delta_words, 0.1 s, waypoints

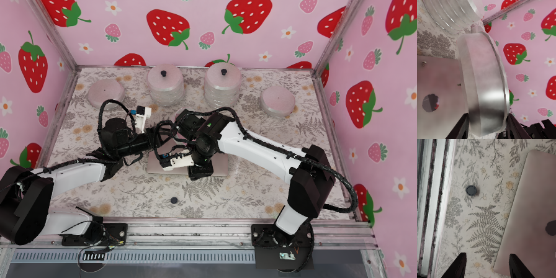R -37 744 311, -28 96 -8, -18 3 98, 47. L -113 727 435, 86 24 45, 39 -88 -28, 42. Camera 891, 1 87 50, 100 -2 0

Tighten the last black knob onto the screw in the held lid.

R left 49 down 62 near 35 tipaway 14 ccw 31 tipright 9 open 1 L right 0 tipaway 0 close 11
